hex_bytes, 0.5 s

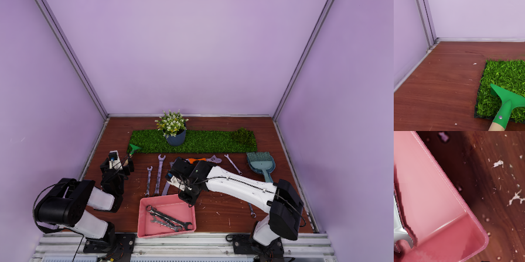R -40 753 289, -19 98 10, 47 0 88, 28. L -396 772 479, -28 14 95, 96 12 26, 93. Camera 886, -1 76 65, 100 1 0

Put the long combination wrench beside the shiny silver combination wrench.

8B757E86383E7C472BB14800800800800800800000
